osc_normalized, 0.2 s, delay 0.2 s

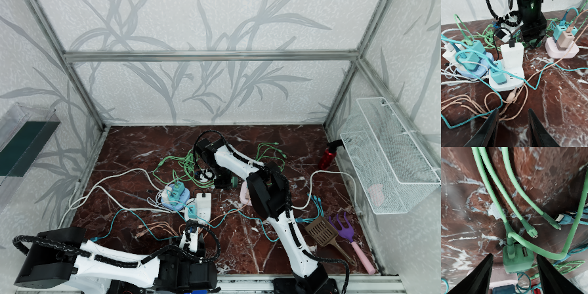R 396 -65 29, 14 -24 -96, 99 -5 16, 60. L 146 51 93, 84 -14 -52, -19 -98 -5, 40. Camera -130 -42 889, 64 1 -77, 0 -100 -1

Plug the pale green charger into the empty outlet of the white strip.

[0.001, 0.002, 0.004, -0.003, 0.002, 0.000, -0.31, 0.000, 0.000, 0.000, -0.007, 0.006, 0.001, 0.15]
